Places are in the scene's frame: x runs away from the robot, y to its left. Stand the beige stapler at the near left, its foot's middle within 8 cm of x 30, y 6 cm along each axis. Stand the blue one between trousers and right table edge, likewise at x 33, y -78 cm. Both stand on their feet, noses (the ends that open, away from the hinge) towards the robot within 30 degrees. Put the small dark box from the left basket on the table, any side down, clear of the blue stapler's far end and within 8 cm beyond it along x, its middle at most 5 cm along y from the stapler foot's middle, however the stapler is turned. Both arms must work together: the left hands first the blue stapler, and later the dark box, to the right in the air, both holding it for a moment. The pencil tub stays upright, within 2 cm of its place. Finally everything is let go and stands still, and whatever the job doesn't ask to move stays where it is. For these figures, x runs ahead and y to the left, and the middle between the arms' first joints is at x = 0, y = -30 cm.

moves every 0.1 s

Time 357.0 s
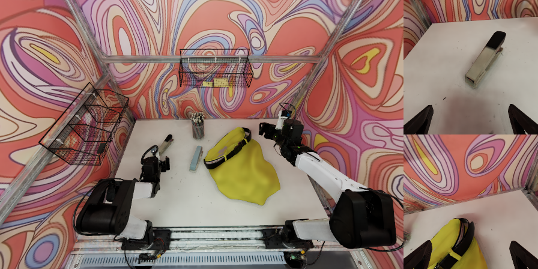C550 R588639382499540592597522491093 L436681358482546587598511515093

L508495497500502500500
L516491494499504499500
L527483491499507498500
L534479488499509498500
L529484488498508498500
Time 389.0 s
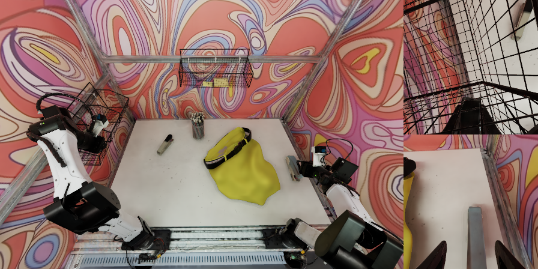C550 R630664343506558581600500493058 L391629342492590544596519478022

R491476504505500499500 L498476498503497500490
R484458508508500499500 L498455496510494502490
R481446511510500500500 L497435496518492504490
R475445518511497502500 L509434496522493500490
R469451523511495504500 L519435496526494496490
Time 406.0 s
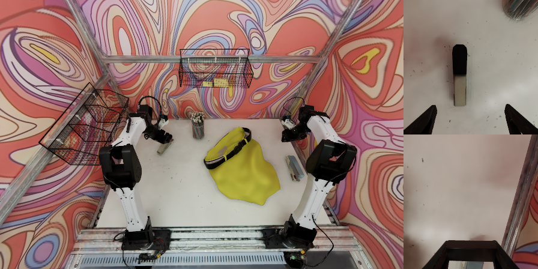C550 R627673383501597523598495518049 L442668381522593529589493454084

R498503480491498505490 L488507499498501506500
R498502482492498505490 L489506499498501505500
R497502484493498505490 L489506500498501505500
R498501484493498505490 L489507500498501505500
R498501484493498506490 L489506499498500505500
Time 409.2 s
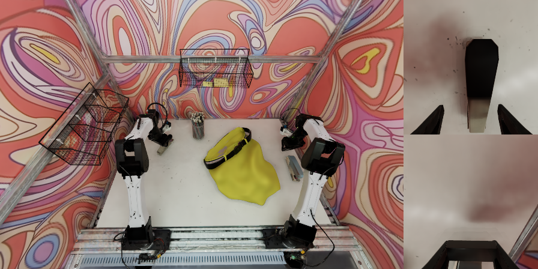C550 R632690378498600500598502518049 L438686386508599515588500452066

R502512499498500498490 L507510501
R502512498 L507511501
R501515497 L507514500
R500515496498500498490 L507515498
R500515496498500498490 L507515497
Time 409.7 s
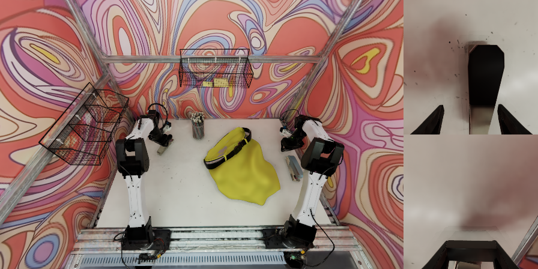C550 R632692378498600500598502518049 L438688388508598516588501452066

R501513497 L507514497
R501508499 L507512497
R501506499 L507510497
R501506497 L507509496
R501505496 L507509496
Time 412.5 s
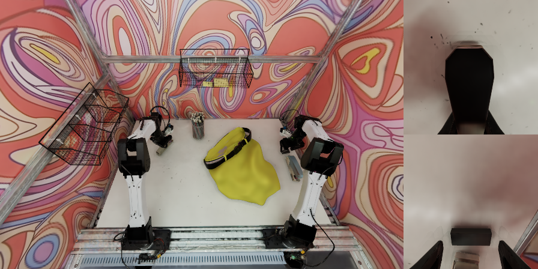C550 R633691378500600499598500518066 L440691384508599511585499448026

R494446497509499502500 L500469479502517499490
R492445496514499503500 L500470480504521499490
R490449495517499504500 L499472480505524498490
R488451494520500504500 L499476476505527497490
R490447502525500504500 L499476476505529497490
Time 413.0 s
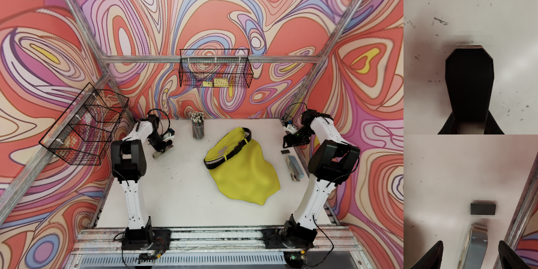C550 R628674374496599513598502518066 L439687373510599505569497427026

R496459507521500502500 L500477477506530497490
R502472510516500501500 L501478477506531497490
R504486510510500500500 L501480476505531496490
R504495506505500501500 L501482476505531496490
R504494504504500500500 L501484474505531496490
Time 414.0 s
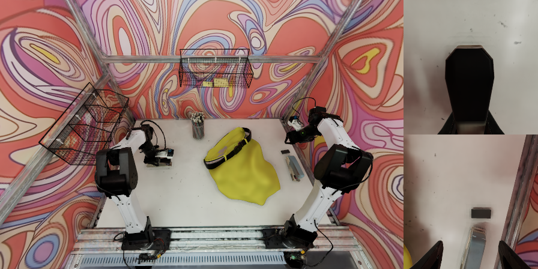C550 R628666376494596529598501518066 L438685350514599495502495400026

R499497499 L502494482504522496490
L501498490505515496490
L501500496505510496490
L502502497504507497490
L503500498504505497490
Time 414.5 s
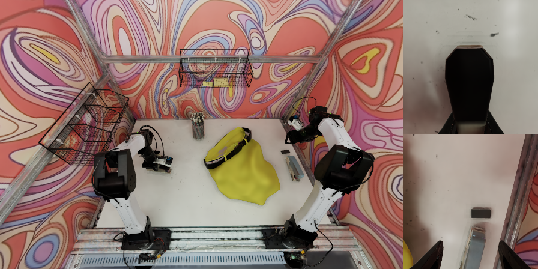C550 R627665376494595529598501519066 L437689345514599493485495401026

L503499500504503497490
L503500500503501497490
L503500501503501497490
L503499501503500497490
L503500500502500497490
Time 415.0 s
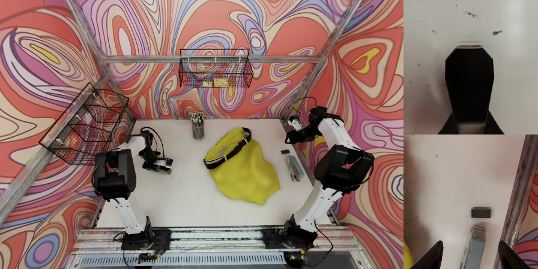C550 R627665376494595529598501519066 L437691345514599495483498402026

L503501499501500497490
L503499499501500497490
L503499498501500497490
L503499498501499497490
L503499498501499497490
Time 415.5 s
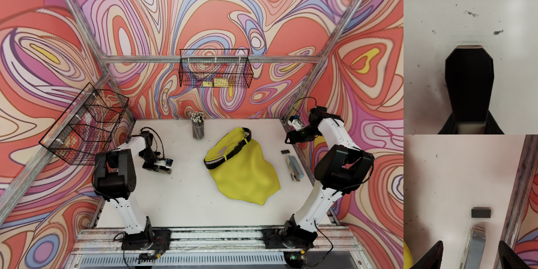C550 R627665376494595529598501519066 L437691346514599496482498402026

L503499498501499497490
L503498498
L502498498
L502498498
L502498499
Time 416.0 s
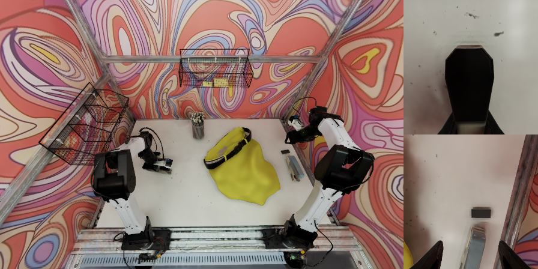C550 R627665376494595529598501519066 L438692345516599497483499401026

L502498499
L501498499
L501498499
L501498499
L501498499
L501498499
L501498499
L501498499
hold
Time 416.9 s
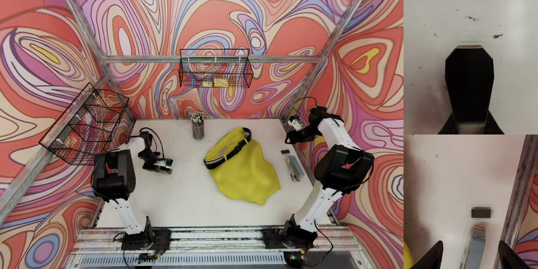C550 R627665376494595529598501519066 L438691345517598497483499401026

hold
L499499500500500501540
L499499501500500501540
L499499501500500501533
L498501502
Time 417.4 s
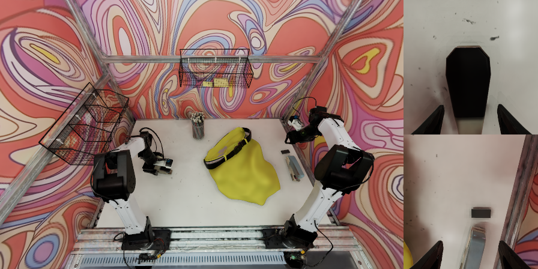C550 R627665376494595529598501519066 L438691344518598496483499401065

L498501502
L498501502
L498501502
L496486503501501506500
L493471503502501511500
L482463504503500515500
L472461503503500517500
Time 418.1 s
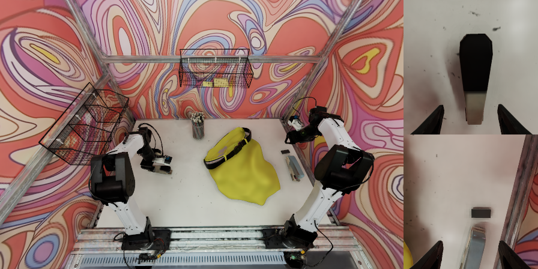C550 R627665376494595529598501519066 L435683347510600500483502401066

L476476499499477513500
L485490495496455508500
L491500493495436504500
L493501495497426503500
L495500498498421503500
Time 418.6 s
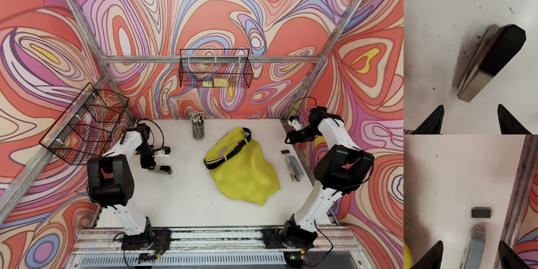C550 R627665376494595529598501519066 L432678347502600499538499408066

L495500499499419503500
L495501500499418502500
L496500501500417502500
L496500501500417502500
L496501501500417502500
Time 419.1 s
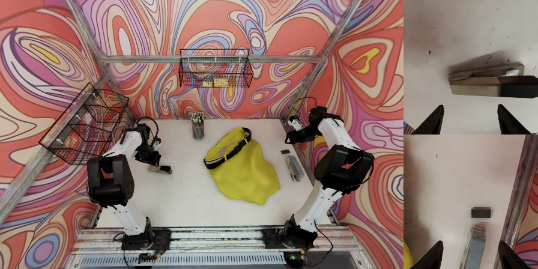C550 R627665376494595529598501519066 L432678346502600499598498479066

L496500501500417502500
L496500501500417502500
L496501501500416502500
L496501501500416502500
L496501501500416502500
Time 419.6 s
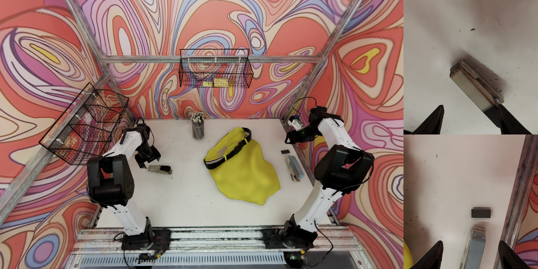C550 R627665376494595529598501519066 L432678346501600499572500569066

L496500502500416502500
L496500501500439502500
L496500502500461502500
L496500502500480502500
L496500501500489502500
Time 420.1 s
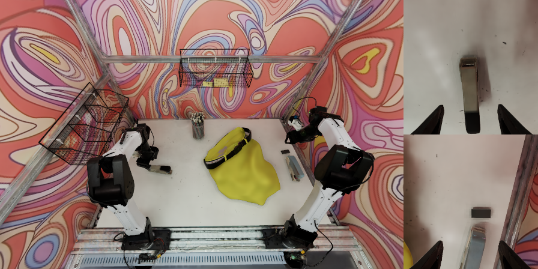C550 R627665376494595529598501519066 L432678347502600499521501598066

L496501501500494502500
L496501501500496502500
L496501501
L496501501
L496501501
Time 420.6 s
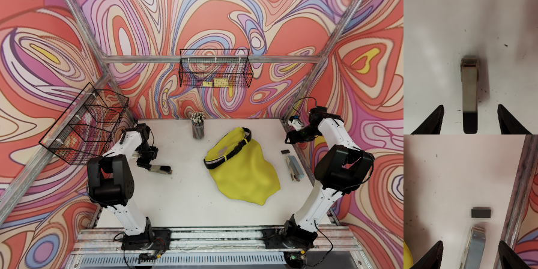C550 R627665376494595529598501519066 L432678347502600499517501599066

L497501501
L498501501
L498501501
hold
hold
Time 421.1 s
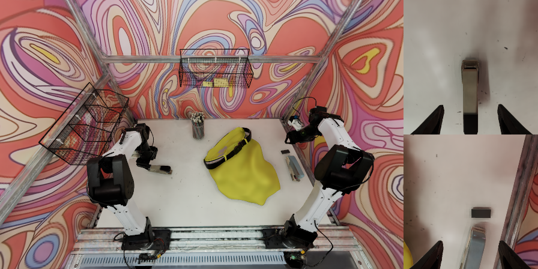C550 R627665376494595529598501519066 L431678347500600499516501599066

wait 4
L502511499
L503520499
L503521497
L504524495
L504522497
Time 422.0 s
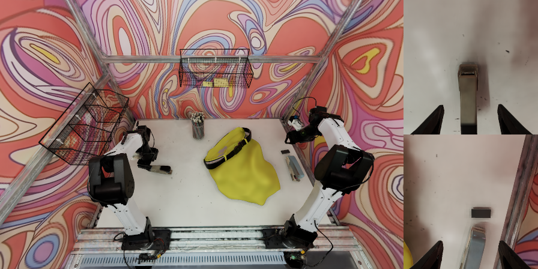C550 R627665376494595529598501519066 L431683347500600500516500599066

L504522497
L504521497
L503516496
L503513496
L503513495
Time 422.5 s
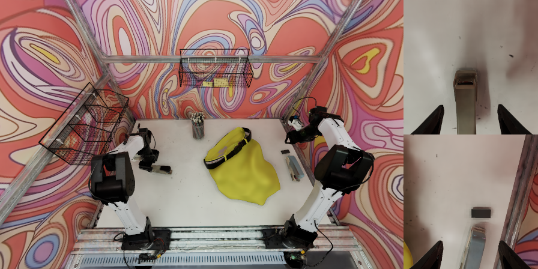C550 R627665376494595529598501519066 L431687348500600501516499599066

L504515494
L504515494
L504514494
L504513494
L504511493
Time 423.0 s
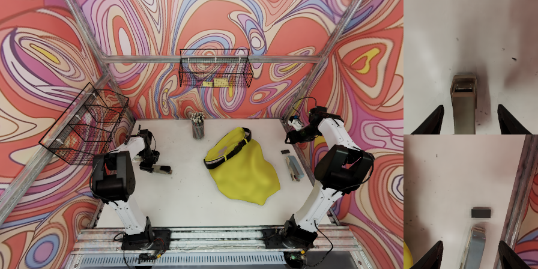C550 R627665376494595529598501519066 L431690348500600501516499599066

L504509493
L504508493
L504507493
L504507492
L504507492
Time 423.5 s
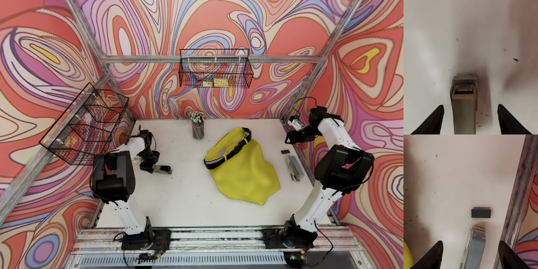C550 R627665376494595529598501519066 L431691348500600501516499599066

L503506493
L502504496
L501501498
hold
hold
hold
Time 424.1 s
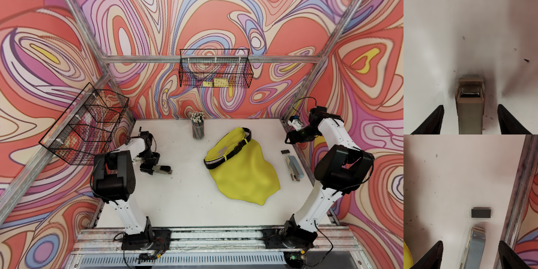C550 R627665376494595529598501519066 L431692346500600499516501599066

L501500500501500500460
L501500500501500500460
L501499500501500500460
L501498501501500500473
L501498501501500500476
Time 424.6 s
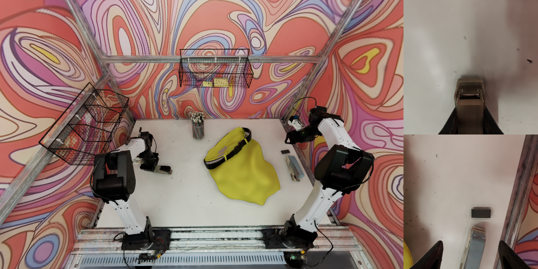C550 R627665376494595529598501519066 L431693346500600499516501599025

L501498501501500500476
L501498501501500500476
L501491501
L502484501
L501484501501518500490
L500484501501536500490
L498485504502551500490
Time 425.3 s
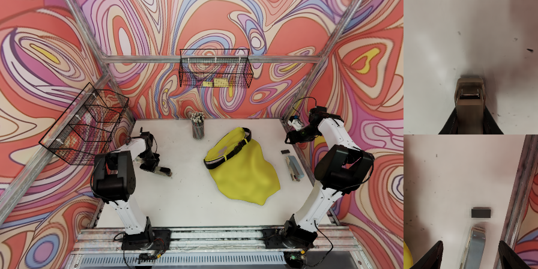C550 R627665376494595529598501519066 L432692345500600497533503594025

L498486505503559500490
L498487506503563500490
L498487506503565500490
L498487506503566500490
L498487506503567500490
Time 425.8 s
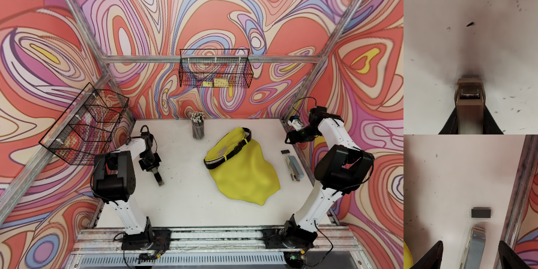C550 R627665376494595529598501519066 L432692345500600497588501548025

L498492506503549500490
L498496506503532500490
L499499506503517500490
L499502506503510500490
L499502505503506500490
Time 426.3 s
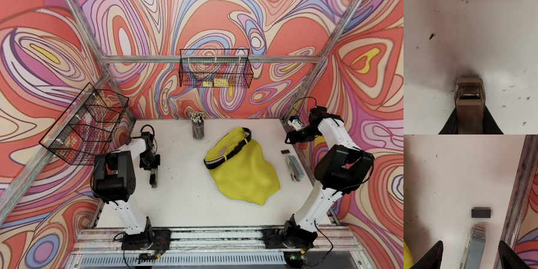C550 R627665376494595529598501519066 L432692345500600498598500518025

L499500504502504500490
L499499504502502500540
L499499504502502500540
L499499504502502500533
L499499503
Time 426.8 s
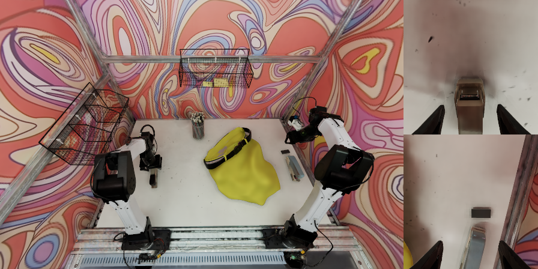C550 R627665376494595529598501519066 L432693346500600499599500516064

L499499502
hold
hold
L499478501504500500500
L499456501508500501500
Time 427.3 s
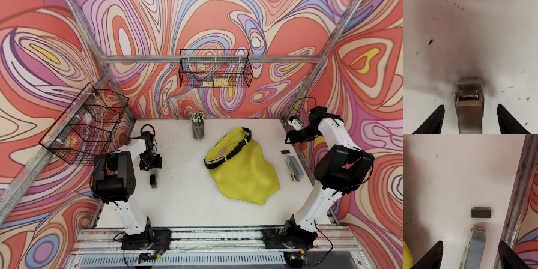C550 R627665376494595529598501519066 L432691346500600501599500514064

L499437501511499501500
L499427502513499502500
L499449501508499501500
L499475498
L500496495
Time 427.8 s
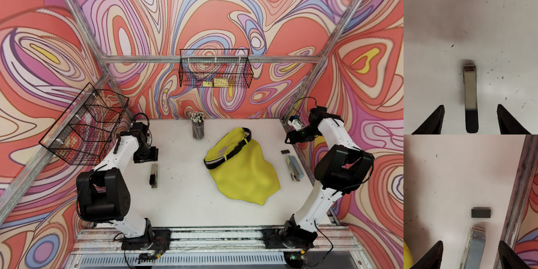C550 R627665376494595529598501519066 L432671347498599515599500514064

L500501496497499500500
hold
hold
hold
L499500502
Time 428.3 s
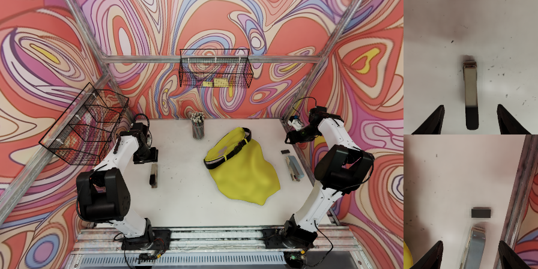C550 R627665376494595529598501519066 L432671346498599513599500514064

L499500503
L500500502
L500500501
hold
hold
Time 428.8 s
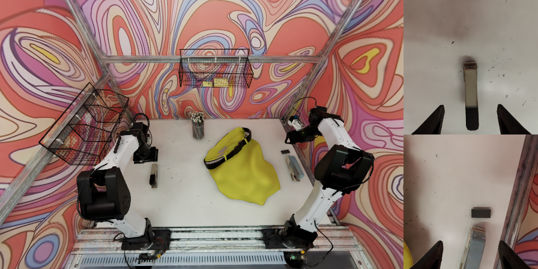C550 R627665376494595529598501519066 L432671347498599513599500515065

hold
hold
hold
hold
hold
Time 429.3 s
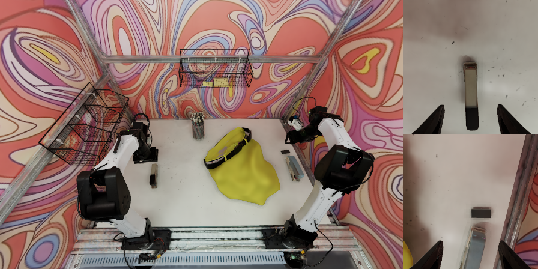C550 R627665376494595529598501519066 L432671347498599513599500515065

hold
hold
hold
hold
hold
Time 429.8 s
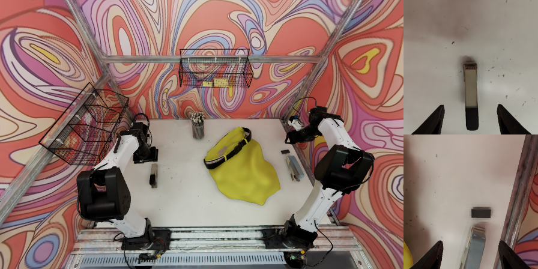C550 R627665376494595529598501519066 L432671347498599513599500515065

done
